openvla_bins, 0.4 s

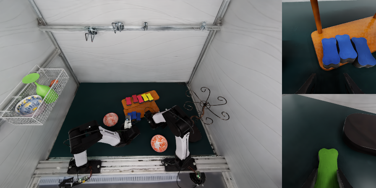R 222 208 951, 74 -4 67, 52 66 -54, 29. L -92 229 909, 0 -37 93, 100 0 0, 45. Camera 879, 1 -64 -76

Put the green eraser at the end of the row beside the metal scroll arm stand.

128 128 128 128 128 128 50 128 128 128 128 129 128 126
